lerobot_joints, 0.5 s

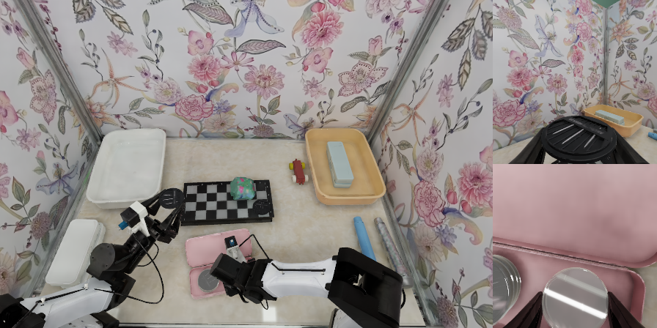R joints 67 92 42 -18 21 40, 179 -33 20, 47 19 -86, 38 -92 0, 62. L joints -27 64 9 78 9 -5, 267 132 277, 74 -57 37, -61 -79 0, 60. Camera -128 -48 898, 64 -1 -77, 0 -100 1
{"right_j1.pos": 66.8, "right_j2.pos": 91.7, "right_j3.pos": 42.1, "right_j4.pos": -17.7, "right_j5.pos": 20.6, "right_j6.pos": 39.8, "right_grip.pos": 66, "left_j1.pos": -27.4, "left_j2.pos": 64.1, "left_j3.pos": 8.7, "left_j4.pos": 77.5, "left_j5.pos": 9.5, "left_j6.pos": -4.5, "left_grip.pos": 64}

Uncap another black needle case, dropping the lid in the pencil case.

{"right_j1.pos": 66.8, "right_j2.pos": 91.8, "right_j3.pos": 41.9, "right_j4.pos": -17.8, "right_j5.pos": 20.2, "right_j6.pos": 39.4, "right_grip.pos": 80, "left_j1.pos": -27.4, "left_j2.pos": 64.1, "left_j3.pos": 8.7, "left_j4.pos": 77.5, "left_j5.pos": 9.5, "left_j6.pos": -4.5, "left_grip.pos": 53}
